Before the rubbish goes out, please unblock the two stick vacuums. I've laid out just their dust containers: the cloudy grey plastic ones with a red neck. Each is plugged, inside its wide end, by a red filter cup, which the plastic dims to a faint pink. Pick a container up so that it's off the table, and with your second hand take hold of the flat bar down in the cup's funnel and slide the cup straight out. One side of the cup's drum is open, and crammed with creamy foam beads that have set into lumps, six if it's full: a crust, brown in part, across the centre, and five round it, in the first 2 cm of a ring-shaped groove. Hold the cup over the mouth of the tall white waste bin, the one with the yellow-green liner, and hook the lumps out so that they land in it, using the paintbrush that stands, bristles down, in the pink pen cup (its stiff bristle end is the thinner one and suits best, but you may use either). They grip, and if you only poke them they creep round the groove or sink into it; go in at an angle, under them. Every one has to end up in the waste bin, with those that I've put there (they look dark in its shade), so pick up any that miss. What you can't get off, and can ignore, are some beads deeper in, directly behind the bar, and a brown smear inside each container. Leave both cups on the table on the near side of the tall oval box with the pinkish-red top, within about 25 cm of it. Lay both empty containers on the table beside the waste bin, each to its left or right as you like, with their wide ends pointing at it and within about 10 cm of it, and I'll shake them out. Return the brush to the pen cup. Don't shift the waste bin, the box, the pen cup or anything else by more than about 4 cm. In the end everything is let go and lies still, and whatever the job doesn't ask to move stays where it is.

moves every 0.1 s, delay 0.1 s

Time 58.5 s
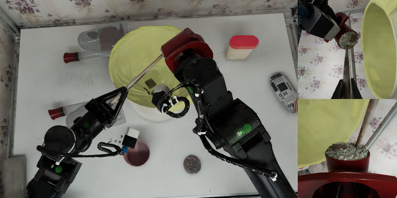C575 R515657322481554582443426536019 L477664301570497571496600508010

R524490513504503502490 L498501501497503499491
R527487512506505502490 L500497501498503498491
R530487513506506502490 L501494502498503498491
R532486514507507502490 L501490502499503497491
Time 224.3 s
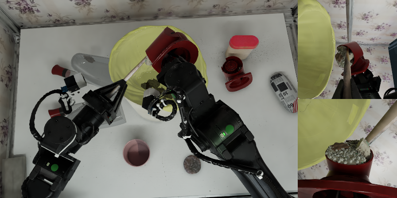C575 R506656322480550584432431525019 L476659306566507575500400509009

R504500502 L502509497496501502492
R504500503 L502509497496501502492
R504500503500501501490 L501510498496501502492
R505499503 L500510498495501502492
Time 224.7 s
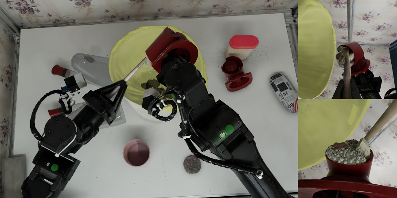C575 R506656322480550584432431525019 L476660306565508575501401510009

R506499504 L501509497496502502492
R507499504 L502510497495502502492
R508499505 L502511496495502502492
R508499505501502501490 L502511496495502502492
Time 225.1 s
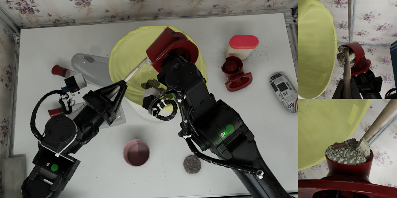C575 R507656322480550584432431525019 L476660305565509575501401511009

R509499505 L502511496495502502492
R509499505501502500490 L502509496496502502492
R513499507501503500490 L502509496496503502492
R515498508501504501490 L502508496496503502492
